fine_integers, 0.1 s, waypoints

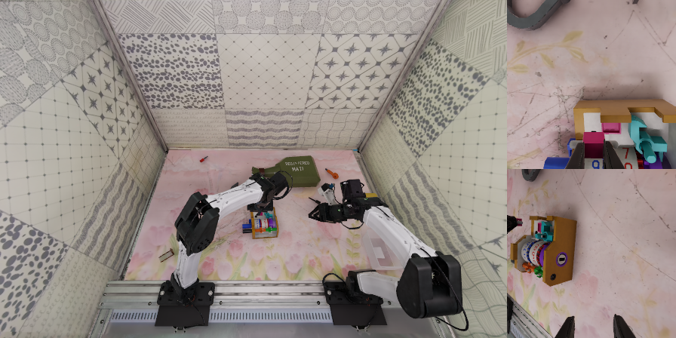R 249 -184 126, 25 60 -76, 16 -80 -58, 31. L 307 43 95, 29 11 -95, 2 -99 -11, 16. Camera -128 62 882, 63 0 -77, 0 -100 0
24905,-18421,12622,-24717,-1032,-3844,3092,30657,4275,9458,-29939,1,-4451,1597

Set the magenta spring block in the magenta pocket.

24911,-18410,12626,-24754,-1105,-3775,2988,30269,2941,10559,-29603,-826,-5425,0
